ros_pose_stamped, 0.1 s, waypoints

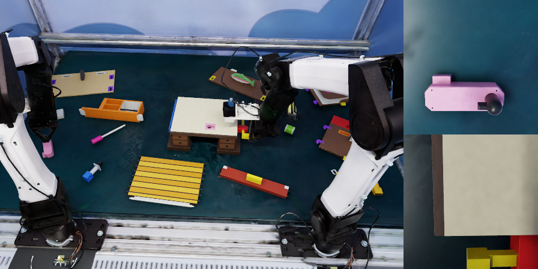R 269 -154 69, 6 29 -96, 100 -5 5, 10. L 261 426 77, -12 24 -96, 89 45 0, 68. Camera -296 -34 686, 67 3 -74, 4 -100 0
right_pose: {position: {x: 0.2695, y: -0.1542, z: 0.0687}, orientation: {x: -0.713, y: -0.685, z: -0.124, w: 0.085}}
right_gripper: {position: 0.0104}
left_pose: {position: {x: 0.2606, y: 0.4259, z: 0.0775}, orientation: {x: -0.518, y: -0.845, z: -0.070, w: 0.114}}
left_gripper: {position: 0.0676}

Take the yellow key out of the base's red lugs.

right_pose: {position: {x: 0.2267, y: -0.1571, z: 0.0677}, orientation: {x: -0.697, y: -0.705, z: -0.094, w: 0.089}}
right_gripper: {position: 0.0000}
left_pose: {position: {x: 0.2607, y: 0.4262, z: 0.0781}, orientation: {x: -0.523, y: -0.842, z: -0.072, w: 0.114}}
left_gripper: {position: 0.0678}
